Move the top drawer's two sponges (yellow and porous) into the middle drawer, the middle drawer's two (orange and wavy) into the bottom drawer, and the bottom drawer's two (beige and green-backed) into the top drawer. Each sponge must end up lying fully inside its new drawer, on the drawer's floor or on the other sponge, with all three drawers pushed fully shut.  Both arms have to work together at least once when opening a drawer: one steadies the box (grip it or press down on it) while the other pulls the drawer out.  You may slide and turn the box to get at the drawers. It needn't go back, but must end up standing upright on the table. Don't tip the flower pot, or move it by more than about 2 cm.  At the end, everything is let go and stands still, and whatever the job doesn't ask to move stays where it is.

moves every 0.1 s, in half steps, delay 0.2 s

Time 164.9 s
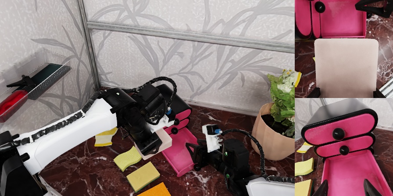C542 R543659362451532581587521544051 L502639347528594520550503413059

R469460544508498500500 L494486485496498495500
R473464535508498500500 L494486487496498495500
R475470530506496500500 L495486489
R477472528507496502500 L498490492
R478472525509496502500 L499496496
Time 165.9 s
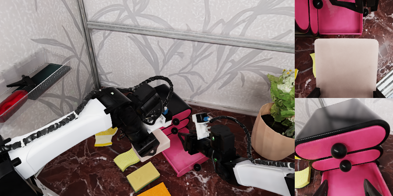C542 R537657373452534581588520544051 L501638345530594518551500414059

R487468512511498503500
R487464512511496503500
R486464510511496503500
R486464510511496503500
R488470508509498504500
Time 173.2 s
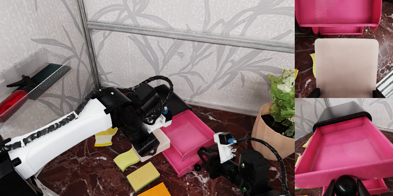C542 R550654349450529581586519547030 L501638345530594518551500414059

hold
hold
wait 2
L524500518
L547500534
L569496551
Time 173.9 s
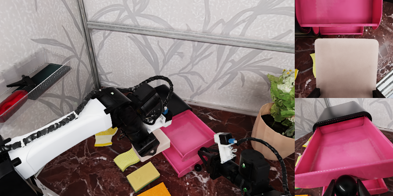C542 R550654349449530581586518547030 L501638345530594518551500414059

L580486558505502494500
L576480555507502494500
L576480553507500494500
L576482553505500494500
L574486547
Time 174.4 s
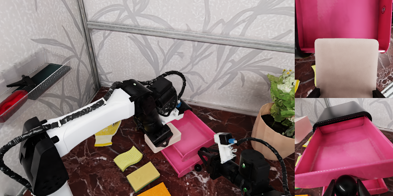C542 R550654349449530581586518547030 L514640356529594517551500414059

L574488545
L573490541
L567492537
L556512527
L544532521
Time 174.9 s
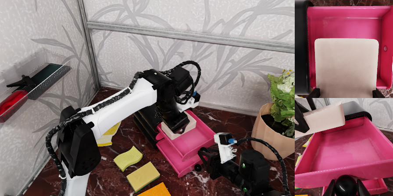C542 R550654349449530581586518547030 L528639368532593519551500414059

L524528505
L516532499
L513528496
L511532495
L511524495
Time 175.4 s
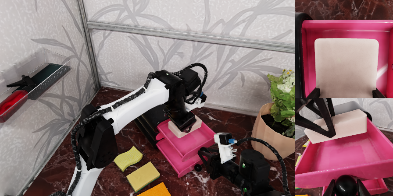C542 R550654349449530581586518547030 L534647372529594517551500414059

L514508498507502494500
L516494497508502491500
L513484496508502491500
L511484495506502492500
L510484493507502494500
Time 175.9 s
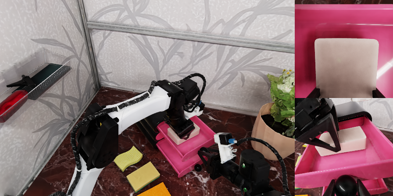C542 R550654349449530581586518547030 L534656372527595516551499414059

L508490491505502494500
L508496491505502494500
L507496490
L508494491
L506494492
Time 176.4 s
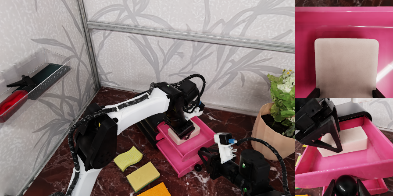C542 R550654349449530581586518547030 L534656372529594517551500414059

L505494490
L507494490
L505494490
L506494492
L504494493
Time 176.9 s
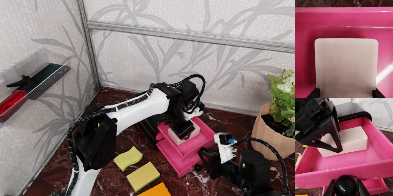C542 R550654349449530581586518547030 L534656372529594518551501414059

L504494493
L502494493
L500496494
L501494496
L499494498
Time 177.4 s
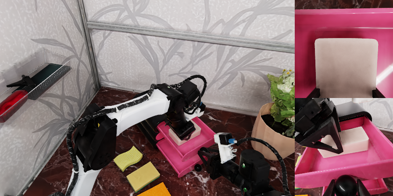C542 R550654349449530581586518547030 L535656372530594519551501414059

L499496498
L498496499
L498496499
L499496498
hold
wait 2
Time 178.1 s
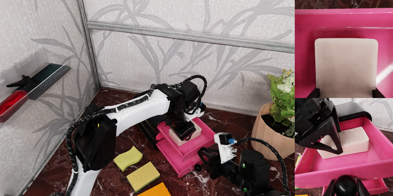C542 R550654349449530581586519547030 L535656371530594518551500414058

L499496502
L499496502
L501496502
L501498504
L501498504
L501498504
L501498504500500500519
L501498504500500500519
L501498504500500500512
hold
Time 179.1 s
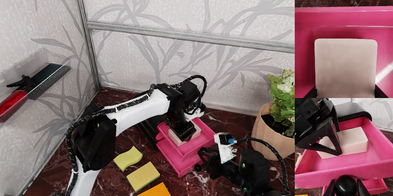C542 R550654349449530581586519547030 L535655371530594518551500414076

L501504502
L500504500
L503502503510500505500
L506502505519500509500
L509498510532500511500
L512496513542502515500
L509494518549500517500
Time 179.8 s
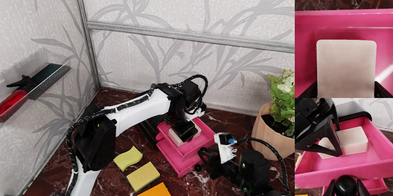C542 R550654349449530581586519547030 L536655371528593522550506414077

L503490526553500518500
L494486537553500516495
L487488548549498517495
L479492556544498516490
L471496558540498517490
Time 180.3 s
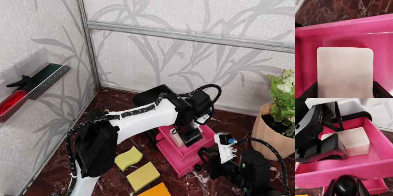C542 R550655349449530581586519547030 L538654373521587544546531417072

L469500557537498518490
L466500556535498519490
L473502543525498515490
L476502532518496511490
L480504523513496509492
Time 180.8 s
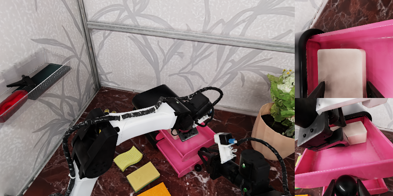C542 R550655349449530581586519547030 L536653380516579559541549423053

L484504517510496505495
L493488496500496500500
L500472477490496495500
L507450452477496486500
L518430432467498479500
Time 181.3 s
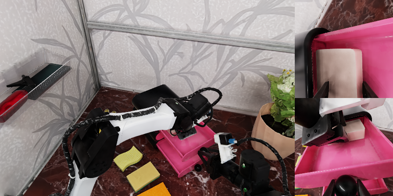C542 R550655349449530581586519547030 L534653381513579560541551424045

L499434419464498477500
L477444407465498481500
L470468419472500489500
L451490431480500495500
L436512439485500500500
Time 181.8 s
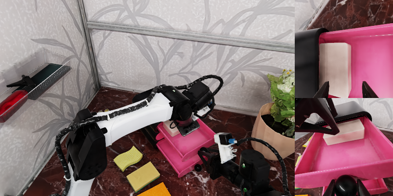C542 R550655349449530581586519547030 L534639370524584548548533419045

L422524440488500503500
L422508448494498500500
L426498455
L427496459
L428510461
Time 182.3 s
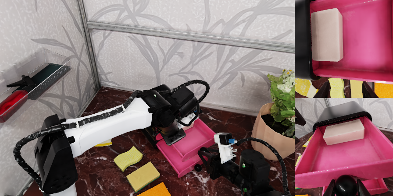C542 R550654349449530581586519547030 L519640359522587543546529416045

L429520463
L431528464
L447546468490500495517
L461564472481500493517
L472578475474500491510
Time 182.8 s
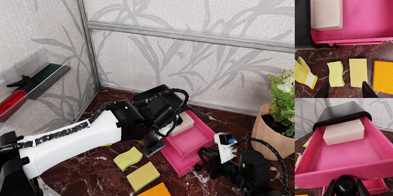C542 R550654349449530581586519547030 L503643350523588543548528417052

L482588474474502489516
L490582474476504488516
L498570478480504487508
L504554484483504486500
L505544488488504487511
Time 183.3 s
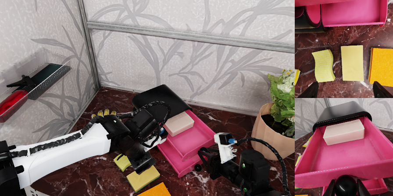C542 R550654349449530581586519547030 L496659345524593529551514415077

L505536490490504488511
L505530490491504492506
L504526493491504492500
L502526493492502494500
L500528492493502496500
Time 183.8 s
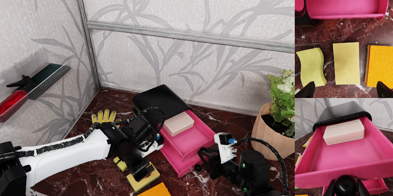C542 R550654349449530581586519547030 L495666344528593523551506414088

L499528490493502496500
L499528490493502496500
L500524492493502498500
L500518494495502497500
L501512496
